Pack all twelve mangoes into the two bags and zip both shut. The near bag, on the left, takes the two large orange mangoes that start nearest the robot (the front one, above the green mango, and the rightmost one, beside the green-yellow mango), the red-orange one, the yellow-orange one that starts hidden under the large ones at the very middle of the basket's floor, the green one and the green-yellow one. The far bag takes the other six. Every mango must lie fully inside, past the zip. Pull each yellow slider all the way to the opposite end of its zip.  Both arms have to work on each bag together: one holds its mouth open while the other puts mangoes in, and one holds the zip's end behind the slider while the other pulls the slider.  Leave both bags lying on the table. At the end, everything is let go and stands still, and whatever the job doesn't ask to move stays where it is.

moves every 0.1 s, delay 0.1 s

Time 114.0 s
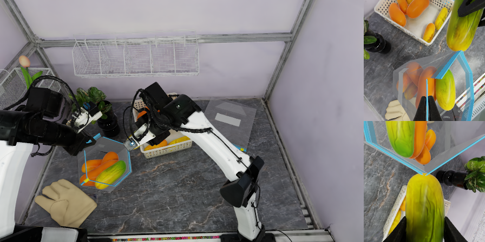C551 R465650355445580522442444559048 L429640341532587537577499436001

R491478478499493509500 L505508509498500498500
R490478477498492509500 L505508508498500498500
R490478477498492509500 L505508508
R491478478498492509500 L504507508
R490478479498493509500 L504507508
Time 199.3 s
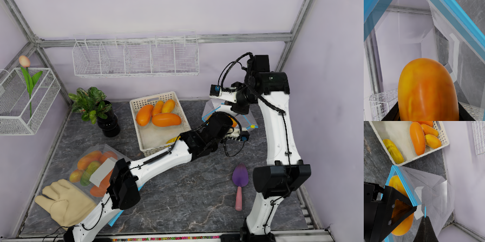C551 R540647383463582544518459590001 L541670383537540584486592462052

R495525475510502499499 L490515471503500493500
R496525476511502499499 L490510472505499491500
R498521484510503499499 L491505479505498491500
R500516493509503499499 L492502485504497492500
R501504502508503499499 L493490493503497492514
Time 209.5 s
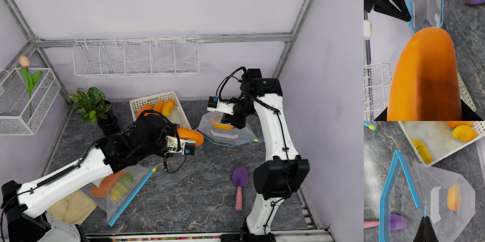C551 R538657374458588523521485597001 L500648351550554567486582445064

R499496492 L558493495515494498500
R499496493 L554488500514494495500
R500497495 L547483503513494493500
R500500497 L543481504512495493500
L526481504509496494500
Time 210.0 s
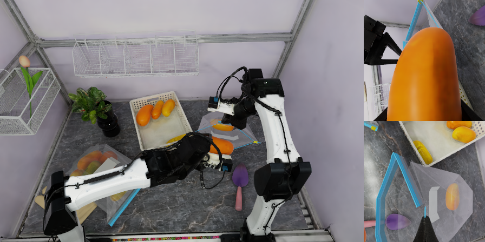C551 R538655373458588524521484596001 L526653348549546574486588455064

L510483504507497495500
L497483504505497497500
L495483504505498497500
L495485503504498498500
L495485503504498498500
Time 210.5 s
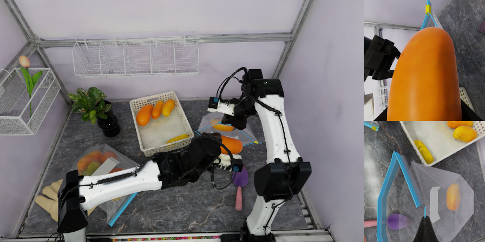C551 R538655372458588523522485596001 L529652348549542577488590459064

L495487502503499498500
L496489501
L496490500
L496492499
L496494499
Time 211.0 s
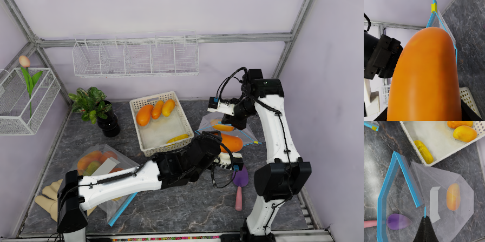C551 R538655372458588523522485596001 L529649349549539578490591461064

L498498499
L499503499
L500507500
L500507500
L501504500
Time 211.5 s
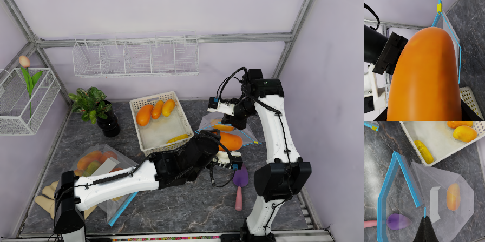C551 R538655372458588523522485596001 L528648349549538578491592461064

L501503500
L501503500
L501503500
L501503500
L501503500
L507509507497495498500
L513515514494489495500
L517524522494488494500
L517533525494489496500
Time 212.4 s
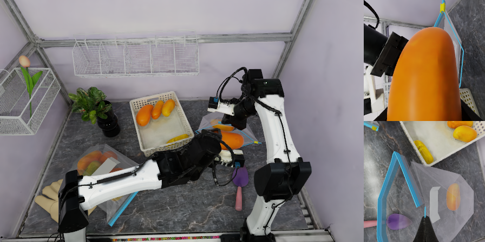C551 R538655372458588523522485596001 L532649351547538580497591459064

L514539526495493498500
L513534530497494498500
L514529532499496496500
L517527531500498495500
L519527528500499495500
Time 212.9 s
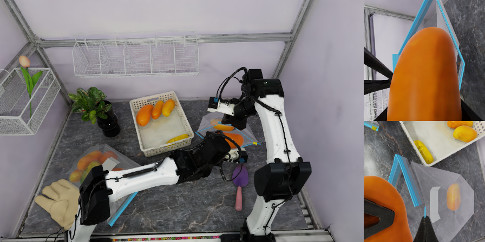C551 R538655372458588523522485596001 L535665361540542581498589455064

L520527527501500496500
L518521522501501496500
L515515518501501497500
L511506512501501497514
L508501509501501497513
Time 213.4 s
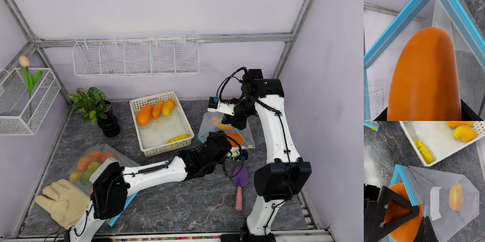C551 R538655373458588523522485596001 L539674367540542581500589454068

L506501507501501498508
L505502507
L504503506
L504504506
L499501497
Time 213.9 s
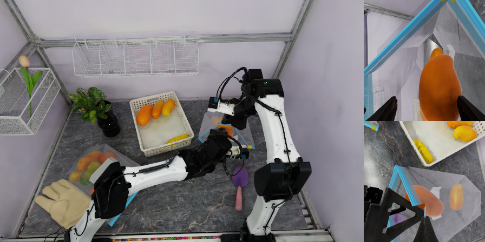C551 R538655373458588523522485596001 L540672368542540582502590455076

L493497487
L488487477
L483476470
L480453466
L478439463
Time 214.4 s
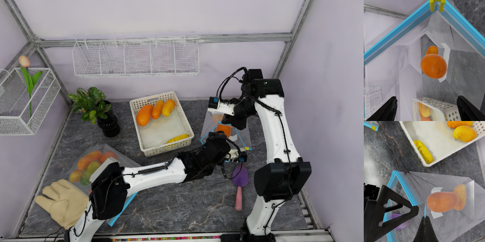C551 R538655373458588523522485596001 L538672363542542581498589455076

L475438463
L473445462
R501496502 L463462468497494501500
R502493505 L453474474495491501500
R501493506 L437490494492484499500
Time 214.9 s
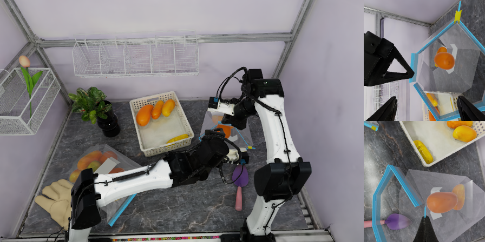C551 R538654372458588524522484596001 L531652352542540581503589455076

R500498506 L425505511490479499500
R499505504 L421517525488475498500
R500506505 L419524536488472497500
R500505505 L422528539489472496505
R500504506 L427527536489473495505
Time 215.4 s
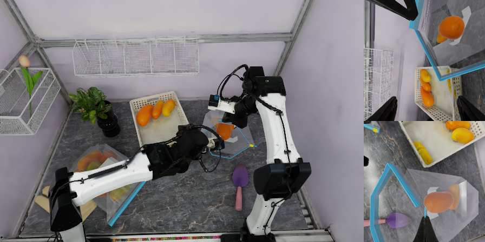C551 R538653372458588524522484596001 L505657363520549585520583447078

R499503505 L433526537490474494500
R499501504 L438526538491474493500
L444532540491475493500
L449541542490475495500
L456549544489476495500
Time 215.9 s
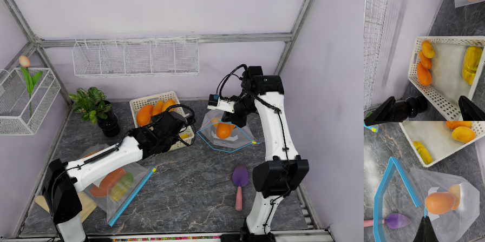C551 R538654374458588523522485596001 L480666383496556583545575452080

L460548546490476495500
L464543547492477494500
L467539547493477493500
L471538543494478494500
L474538539494479495500
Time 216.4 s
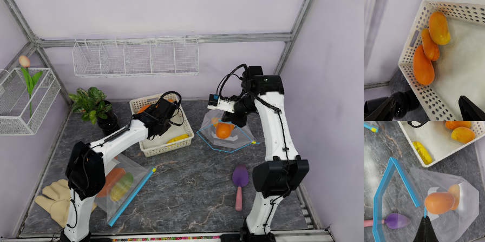C551 R538654374458588523522485596001 L466683406476563574564567463080

L478537531493481496500
L480535526493483497500
L485525510493488499500
L489516497493493501500
L493509487494497502500
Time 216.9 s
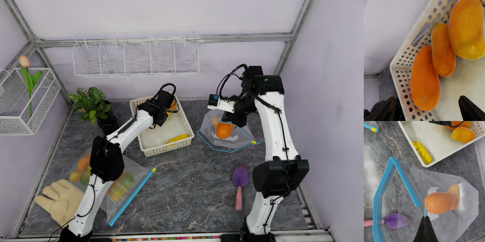C551 R538654374458588523521485596001 L460694420467567567574562474080

L497504488495498502500
L497504490496498502500
L498503490496499502500
L498503492497499502500
L499502494
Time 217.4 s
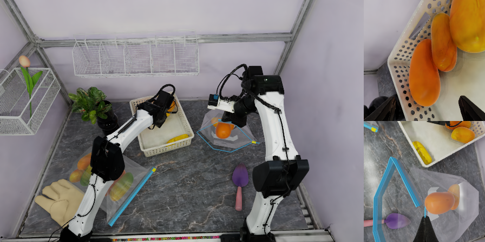C551 R538654374458588523521485597001 L459694418465569564574562473080

L499501497
hold
hold
hold
hold
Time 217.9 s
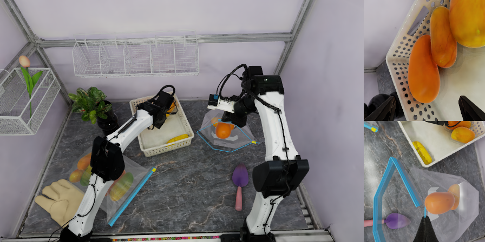C551 R538654374458588523521485597001 L459695417465569563574562473080

L494506508499502496500
L488513515498505492500
L485519521496507488500
L479519526495509485500
L481510530497509483500
L486513529497511483500
L495518523497510487500
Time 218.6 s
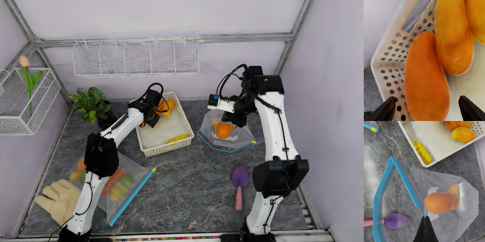C551 R538654374458588523521485597001 L449703425478578559581549466080

L502521521498509491500
L505523519500507494500
L503523517500506496500
L500517515500504497500
L499511515501503498500
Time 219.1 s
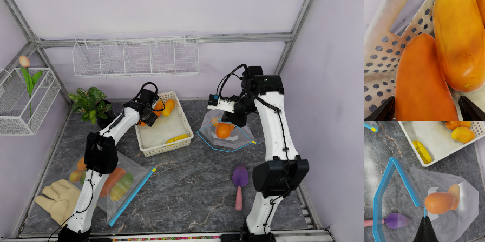C551 R538654374458588523521485597001 L450709430486580559581543461081

L498510511501503498495
L498509506500503499495
L498507505500502498493
L499507504499502498493
L499507503499502499493
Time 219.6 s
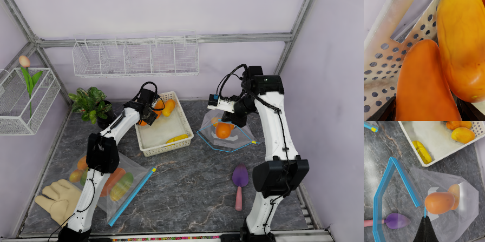C551 R538654374458588523521485597001 L450710432487579560582543461074

L499507503499503499493
L498507503499502499493
L498507503499502499495
L499506502499501499495
L499506501500500500506
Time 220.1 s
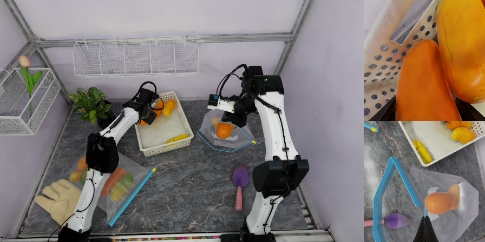C551 R538654374458588523521485597001 L449710432489580560581542459072

L499505500
L498505500
L499505499
L499505499
L499505498
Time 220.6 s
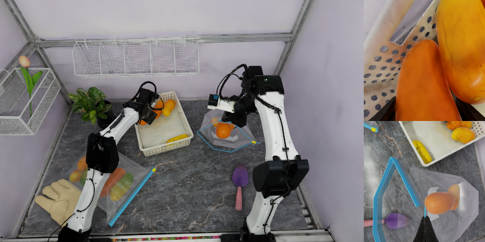C551 R538654374458588523521485597001 L450710433489579560581542459072

L499505498
L499505497
L498504496
L499504496
L499504496
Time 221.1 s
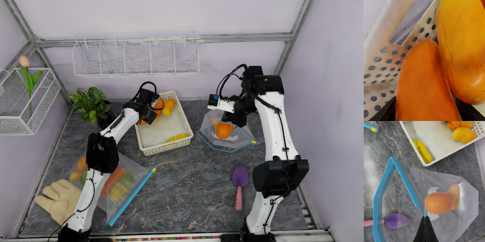C551 R538654374458588523521485597001 L450710434489578561581543460072

L499504495497500500500
L499504495
L499498495
L498491496
L502484491498499500500
L507478487500499500500
L509457482504500499500
L510436477507500498500
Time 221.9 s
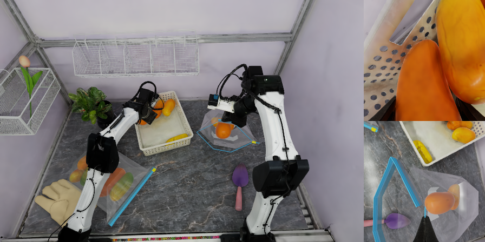C551 R538654374458588523521485597001 L449710432489579560582542460072

L511416477511500497500
L513398483516500496500
L514383488521500495500
L513376489523499494500
L513380485522499495500
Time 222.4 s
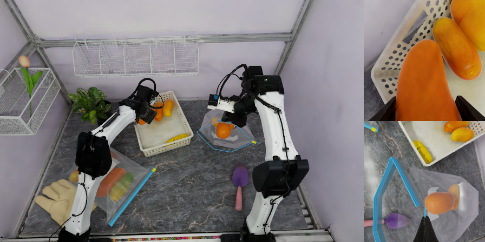C551 R538654374458588523521485597001 L452691424492576564582542461072

L513387481520500496500
L527408469518508500500
L540421458518516504500
L548432444518523508500
L552434440520527509500
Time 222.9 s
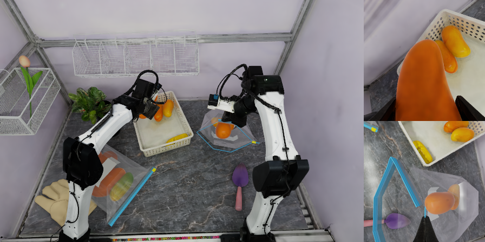C551 R538654374458588523521485597001 L462675410498571571576547455072

L547433439523527508500
L541431440524527507500
L537431439525526506500
L537432438525525505500
R499498496 L539435437525525504500
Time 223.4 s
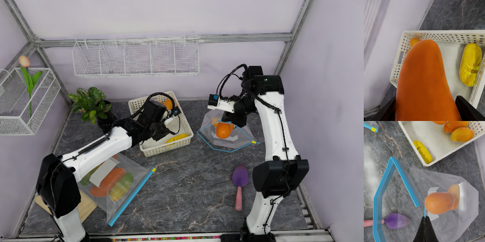C551 R538654374458588523521485597001 L478669382516564575546562437072

R498496492 L541439438525525504500
R499496492 L546442442524525504500
R500496492 L550444445524524504500
R500497493 L557445455524524503500
R500497492 L562447462524523502500
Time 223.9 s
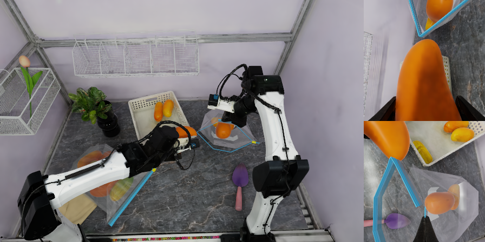C551 R538654374458588523522485596001 L498664357535556575512577437072

R500496492 L566446475522521499500
R500496491 L574445485521520495500
R500495493 L568445495519516493500
R500496495 L559446499517514493500
R500498497 L540448499514510492500
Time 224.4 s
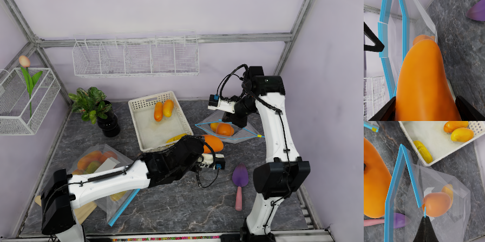C551 R538652373458588524522484596001 L521663352548549573491585448072

L524449497511506491500
R499502500 L512451495509504490500
L509451495508503489500
L509452495507503489500
L509452495507502489500
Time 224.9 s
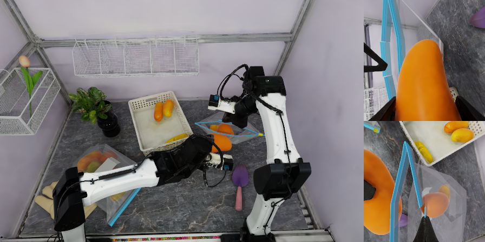C551 R538652372458588524522484596001 L525662352550547572487587452072

L507456495506502490500
L503465497505501492500
L498478499503500495500
L496486500501499497500
L497492500
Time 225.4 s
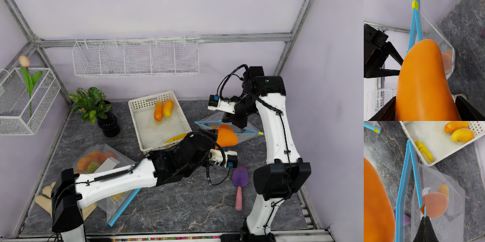C551 R538652372458588523522485596001 L528651351556539573494590457072

L498498501
L498502501
L498504501
L498504500
L498504500
L498504500
L499504500
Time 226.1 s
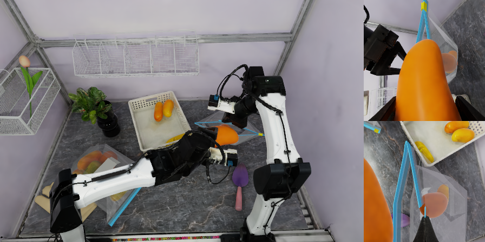C551 R538652372458588523522485596001 L528650351556538574495590457072

L499503500
L499503500
L500502500
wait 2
R500499496 L499501495
R499497492 L498501489
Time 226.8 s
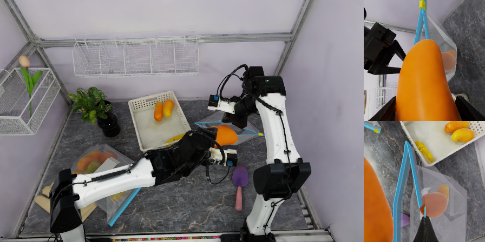C551 R538653372458588523522485596001 L528650351555539574495590457072

R498494488 L497501484
R497489486 L496502480
R498487487 L496504486
R498488487 L496506489
R498490487 L495509491
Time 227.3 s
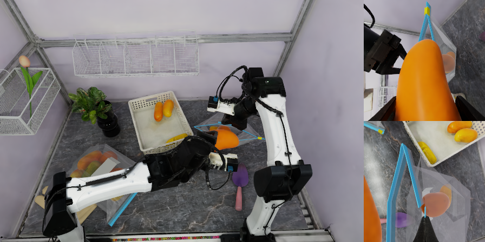C551 R537652369458588522522486597001 L527648346556537574496590457072

R498491488 L496510489
R499492490 L497508491
R500493492 L498506491
R501494494 L497507491
R501495495 L496508489
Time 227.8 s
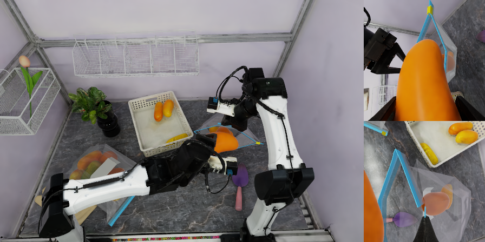C551 R537651367458588522522486597001 L526648343556537574496590457072

R501495495 L497508489
R501495495 L497507493
R501495496 L498507496
R501497497 L498508498
L498509498
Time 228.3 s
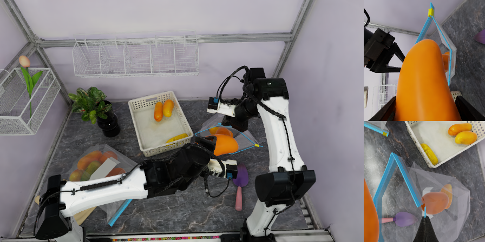C551 R537649366457587523522485596001 L526648341556537574497590457072

L498509498
L498509497
L499506498
L500502498
hold
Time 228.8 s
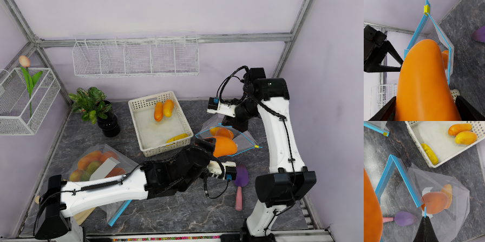C551 R537649366458588523522485596001 L525650341555539574495590457072

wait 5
L501498500503500506500
L502495501505500512500
L504491501507499517500
L507489503509499519500
L507498504509499523500
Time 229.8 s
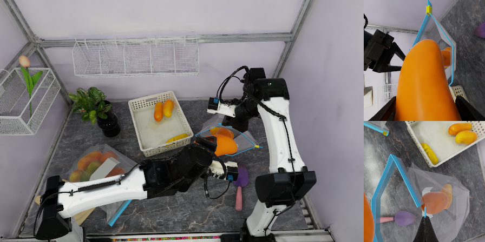C551 R537649366458588523522485596001 L526643340552538576489592462072

L505509504508499527500
L504512505508498529500
L503509505508498529500
L502507504508498528500
L502507504508498528500
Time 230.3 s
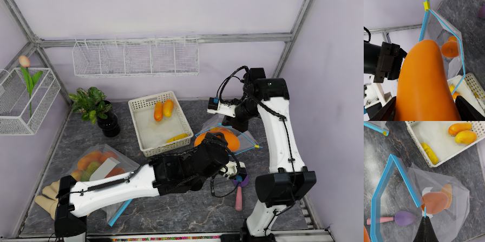C551 R537649366458588523522485596001 L528640340541542581467590470072

L501508504508498529500
L501509504509498529500
L499513503506499524500
L498517503504499519500
L498517503502500514500
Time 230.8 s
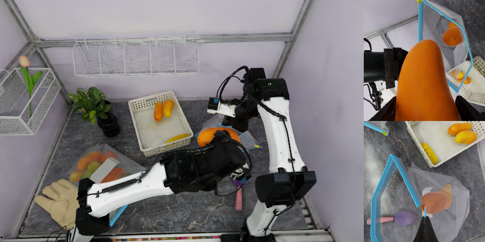C551 R537649366458588523522485596001 L528637340530543585449583477072

L501515504501500510500
L503513503501500507500
L504513504501500506500
L504511503501500505500
L503508503500500503500
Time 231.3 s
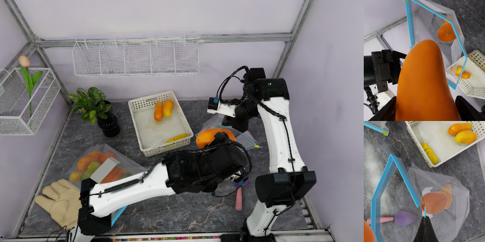C551 R537649366458588523522485596001 L528640341527544586443579477072

L502503502
hold
L499497501
L499498501
hold
